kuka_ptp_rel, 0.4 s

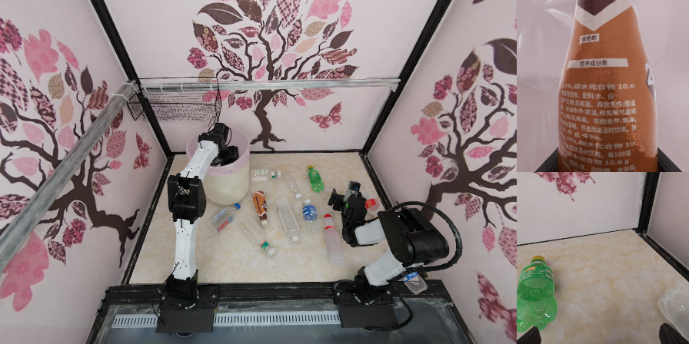R joints 5 91 15 61 19 6, 369 -327 114, 94 -24 -24, -25 -97 -2, 89. L joints -11 131 126 -62 18 -99, 515 151 159, 32 -37 -87, 93 -3 35, 59. Camera -153 53 868, 66 0 -75, -2 -100 -1

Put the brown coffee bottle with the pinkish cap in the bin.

L: PTP_REL {A1 0.02, A2 -0.23, A3 -2.27, A4 1.61, A5 0.16, A6 -0.42}
L: GRIP(53.5)
